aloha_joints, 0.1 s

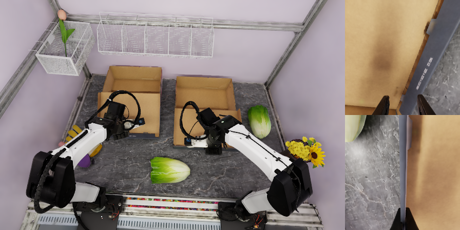R joints 35 85 67 -66 5 -57, 236 -157 126, 14 0 -99, 99 2 14, 5. L joints -13 79 50 -31 -5 60, 326 244 98, 48 -3 -88, -84 -31 -45, 37. Camera -118 4 908, 55 1 -83, 5 -100 2
[-0.220, 1.386, 0.865, -0.546, -0.093, 1.056, 0.40, 0.619, 1.485, 1.171, -1.144, 0.096, -0.987, 0.06]

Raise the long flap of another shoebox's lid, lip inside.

[-0.270, 1.420, 0.858, -0.602, -0.142, 1.238, 0.39, 0.628, 1.464, 1.164, -1.165, 0.087, -0.959, 0.00]
